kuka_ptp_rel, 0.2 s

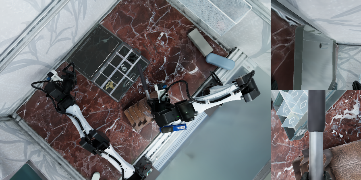R joints 65 80 54 -33 31 98, 221 -42 141, 65 18 -73, -45 -68 -58, 17. L joints -6 162 140 -12 47 -57, 659 112 58, 48 -78 -39, 11 -39 91, 94. Camera 265 17 1157, 5 -5 -100, -74 -67 0

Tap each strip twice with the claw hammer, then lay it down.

R: PTP_REL {A1 0.30, A2 1.87, A3 2.16, A4 -4.92, A5 0.00, A6 2.02}
R: GRIP(0.0)
L: GRIP(94.8)
